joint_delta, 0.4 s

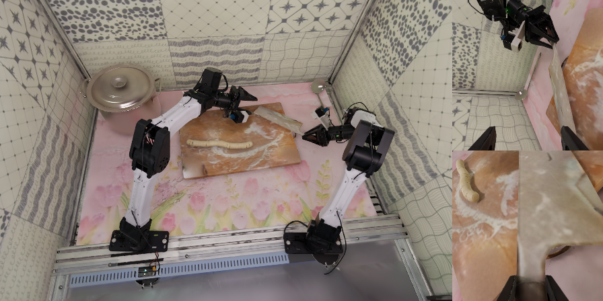R joints -24 130 96 -68 -56 -77, 416 -330 62, 23 81 -54, 78 -48 -39, 27. L joints -28 128 110 -16 53 101, 450 -83 204, 7 -94 -33, -33 29 -90, 58. Camera -185 20 944, 51 -1 -86, 1 -100 2

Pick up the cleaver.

R500493511492477483473 L500500500500500500501
